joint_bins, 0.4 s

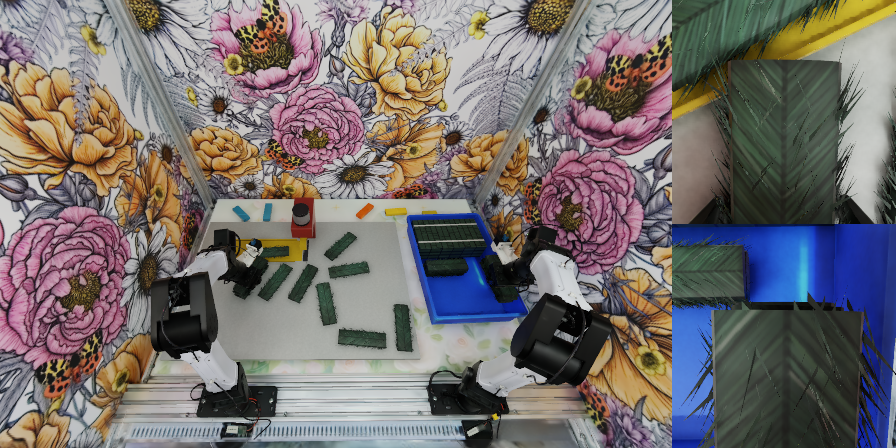R joints -30 89 68 -54 -9 -30, 295 -446 120, 31 0 -95, 2 -100 1, 39. L joints 10 99 58 -33 12 33, 354 331 38, 31 -15 -94, -43 -90 0, 64. Camera -134 51 885, 65 -1 -76, -1 -100 0

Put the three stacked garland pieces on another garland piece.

126 128 123 126 129 128 76 128 128 128 128 128 128 184
